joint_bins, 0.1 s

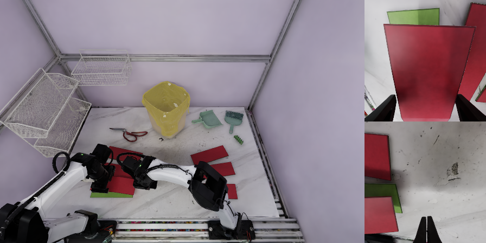R joints 65 116 89 -53 -1 68, 177 87 63, 8 17 -98, -6 -98 -18, 0. L joints -13 70 45 -64 0 -99, 182 262 75, 3 -1 -100, 100 -8 3, 73. Camera -109 -81 905, 63 -1 -78, 0 -100 1

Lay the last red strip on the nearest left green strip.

128 130 131 127 127 126 0 130 128 127 128 128 127 186
